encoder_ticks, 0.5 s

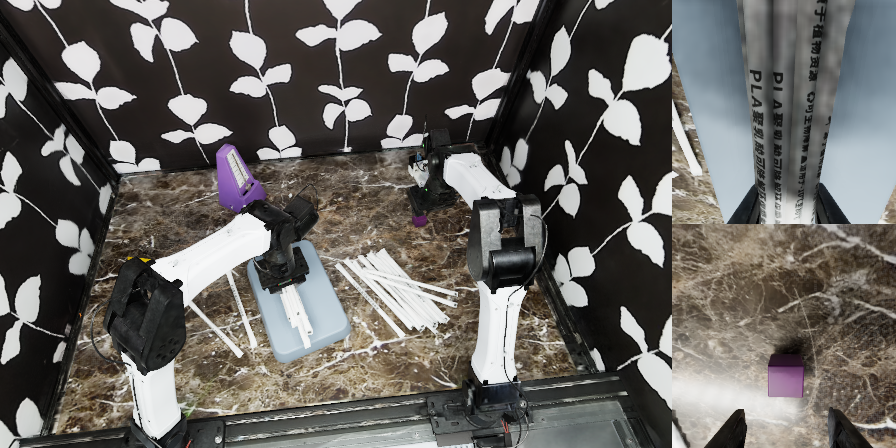R joints 1 121 98 -54 -3 -11, 464 -292 73, 23 5 -97, 20 -98 0, 53. L joints -40 113 92 -70 -1 -59, 279 64 88, -2 1 -100, 31 -95 -2, 33. Camera -117 -30 879, 57 -3 -82, -10 -99 -3
2054,3424,3168,1438,2013,1925,53,1593,3333,3091,1253,2036,1373,33

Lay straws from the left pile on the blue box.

2054,3424,3168,1438,2013,1925,52,1584,3352,3111,1259,2033,1374,31
